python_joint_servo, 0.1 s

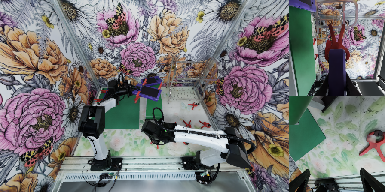R joints 69 90 66 -41 11 102, 162 24 127, 33 30 -89, -52 -74 -44, 92. L joints -6 111 73 42 72 -93, 452 100 275, 22 -98 1, 0 1 100, 22. Camera -65 58 796, 65 -1 -76, -1 -100 0
right.servo_j([1.201, 1.571, 1.147, -0.721, 0.191, 1.786])
right.gripper.move(0.092)
left.servo_j([-0.096, 1.941, 1.269, 0.733, 1.259, -1.630])
left.gripper.move(0.022)

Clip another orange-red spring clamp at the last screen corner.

right.servo_j([1.209, 1.635, 1.140, -0.893, 0.091, 1.814])
right.gripper.move(0.093)
left.gripper.move(0.000)
